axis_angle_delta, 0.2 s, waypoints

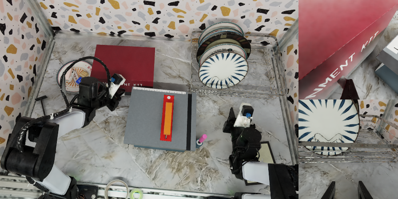R 351 -309 92, 97 -9 -24, -8 -100 5, 34. L 406 161 77, 63 -58 -52, -68 -73 -1, 0. Camera -7 22 887, 43 2 -90, 8 -100 1

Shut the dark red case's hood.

right position: 0.0 0.0 0.1; rotation: 0.55 -0.39 -0.74 0.6; gripper: 3.5
left position: -1.4 0.7 0.2; rotation: 0.38 0.91 0.16 1.1
